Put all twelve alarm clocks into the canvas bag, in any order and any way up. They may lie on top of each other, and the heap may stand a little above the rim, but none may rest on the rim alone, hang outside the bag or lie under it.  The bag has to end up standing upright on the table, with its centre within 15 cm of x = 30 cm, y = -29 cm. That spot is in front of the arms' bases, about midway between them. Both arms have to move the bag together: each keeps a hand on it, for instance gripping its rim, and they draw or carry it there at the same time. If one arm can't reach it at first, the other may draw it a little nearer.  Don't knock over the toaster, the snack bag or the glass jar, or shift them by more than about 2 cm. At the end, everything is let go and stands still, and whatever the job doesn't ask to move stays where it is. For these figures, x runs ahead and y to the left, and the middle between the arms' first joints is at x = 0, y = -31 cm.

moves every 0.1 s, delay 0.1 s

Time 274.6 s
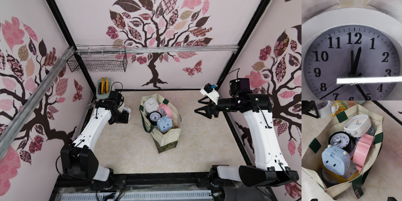C550 R553628347426558536548507588070 L449676352508596526600494494064

L537456506508471496490
L531467507507472496490
L526473507506474497490
L513479506506479499490
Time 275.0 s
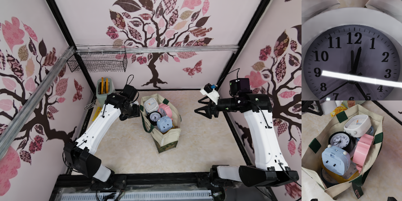C550 R553628347426558536548507588070 L467661354507594534598488514065

L516479508507480499490
L521480508508480498490
L529478512509479498490
L521482509509483498490
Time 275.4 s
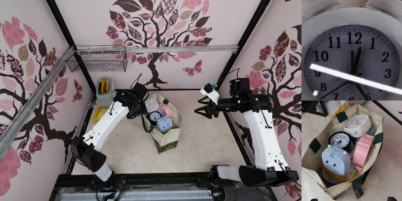C550 R553628347426558536548507588070 L477658355503593537595486527065

L519485510509482498490
L520487510509481498490
L529485514511480498490
L523487511510484498490
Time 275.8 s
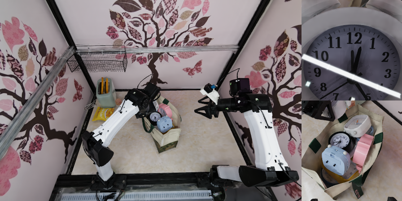C550 R553628347426558536548507588070 L488656357500591541591483537065

L520493510509483498490
L519496510510482498490
L523497513511481498490
L520497511510485498490
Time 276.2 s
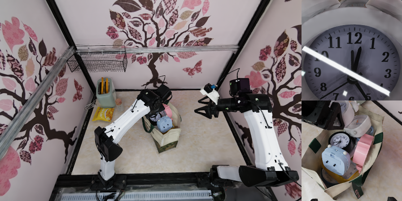C550 R553628347426558536548507588070 L499658359498589545586479546065

L511501509509487498490
L502501509509488499490
L499502510509489499490
L500503510508491499490
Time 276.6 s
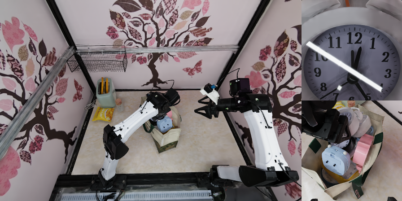C550 R553628347426558536548507588070 L505662360495588547582477552065

L501503509508493499490
L501501509508494500490
L501500509508494500490
L501498510508494500490
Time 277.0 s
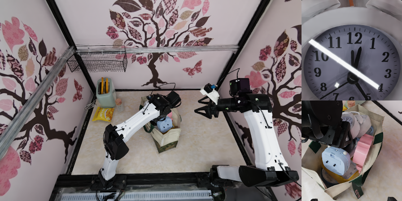C550 R553628347426558536548507588070 L507665360494588548580476555065

L500500509507494500490
L499501509506494501490
L497499508506495501490
L496496508506496501490
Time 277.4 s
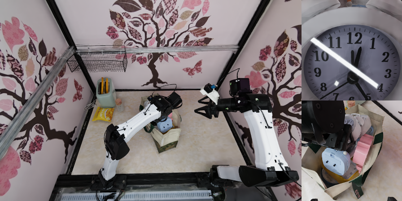C550 R553628347426558536548507588070 L508667360494587549579474556065

L495494507506496501490
L495493507506496501490
L495493507506496501490
L495493507506496501490
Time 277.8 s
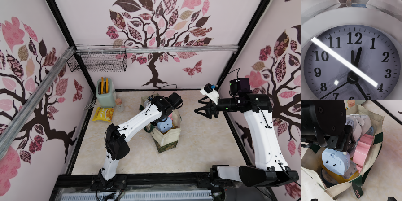C550 R553628347426558536548507588070 L508667361493587549578474556065

L496494506505497501490
L496495504504498500490
L498496502
L498496500
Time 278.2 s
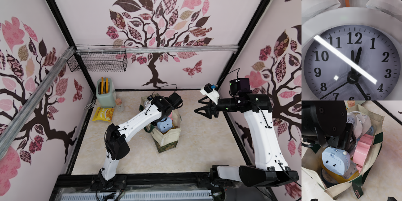C550 R553628347426558536548507588070 L508667362491585552577473557065

L499494500
L499494499
L499494499
L499494499
L499495499
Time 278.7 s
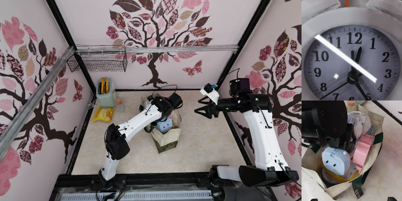C550 R553628347426558536548507588070 L508667363490584553577473558065

L499496499
L500498499
hold
L501502499
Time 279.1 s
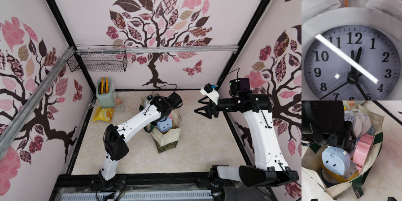C550 R553628347426558536548507588070 L507666362491584554577471557065

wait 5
L500504500
L500508500
L500509500
L501508500
L502506501
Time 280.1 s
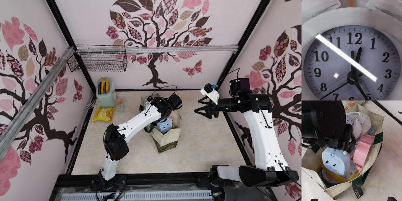C550 R553628347426558536548507588070 L507668362490584553577473558064

L502507500
L502510500
L500500500
L500500500500500500490
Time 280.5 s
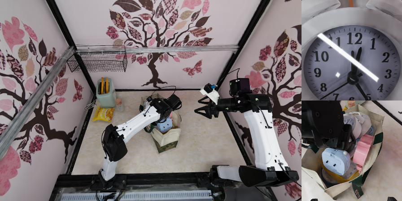C550 R553628347426558536548507588070 L507668362492583554577470557064

hold
hold
L500500500500500500514
L500500500500500500514
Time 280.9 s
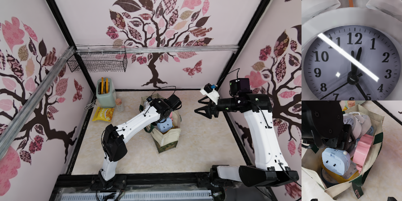C550 R553628347426558536548507588070 L507668362492583555577470557065

L500500500500500500512
hold
hold
hold
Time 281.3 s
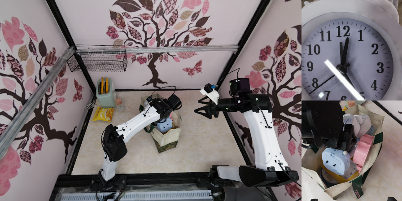C550 R553628347426558536548507588070 L507668362492583555577470557077

L501487500499500501493
L501473500498500501493
L491459500500497498500
L477461497499494496500
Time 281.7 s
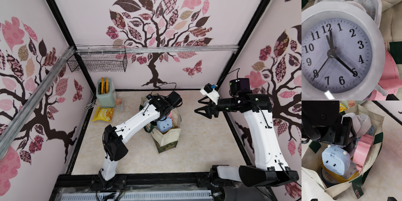C550 R553628347426558536548507588070 L508660363495582557576466556071

L461481494497491497500
L451488494498488495500
L450489493500488491500
L454494495502489489500
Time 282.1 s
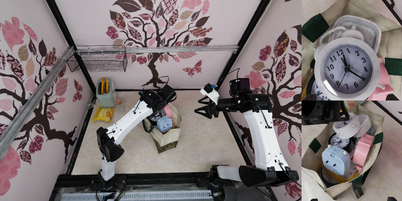C550 R553628347426558536548507588070 L496652362492582557569464563071

L460499499503489487500
L463504502503489487500
L481504504503493489500
L481504505503494489500
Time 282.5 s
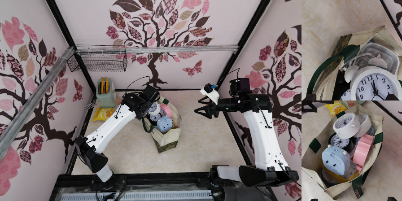C550 R553628347426558536548507588070 L479650359491581558557457570071

L478505504504493489500
L467508503503491488500
L477504503503494490500
L479503504504494489500
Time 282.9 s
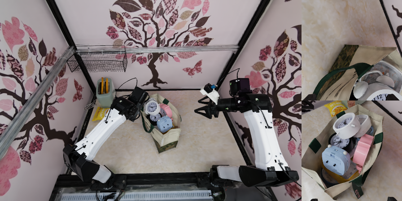C550 R553628347426558536548507588070 L469652358491580559546451574071

L478506504504494489500
L468511503503492488500
L478506503503494491500
L480504504504495490500
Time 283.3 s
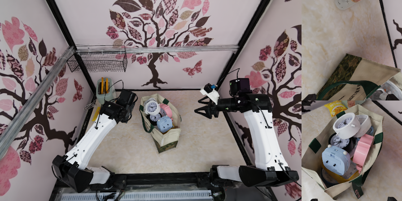C550 R553628347426558536548507588070 L457654357491579561534445576071

L478506504505495490500
L468511503504493489500
L478506503504496491500
L481504505505497491500
